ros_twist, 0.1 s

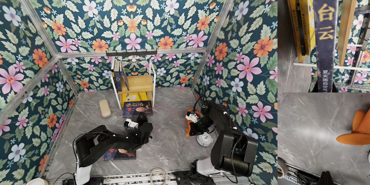R 207 -337 113, -4 31 -95, 14 -94 -31, 0. L 348 -34 151, 99 -1 -12, 12 3 99, 12. Camera -99 0 821, 70 -3 -71, -6 -100 -2

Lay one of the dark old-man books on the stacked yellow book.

right_twist: {linear: {x: 0.000, y: 0.000, z: 0.000}, angular: {x: 0.00, y: 0.00, z: 0.00}}
right_gripper: {position: 0.000}
left_twist: {linear: {x: -0.001, y: -0.001, z: 0.005}, angular: {x: -0.03, y: 0.02, z: -0.03}}
left_gripper: {position: 0.000}
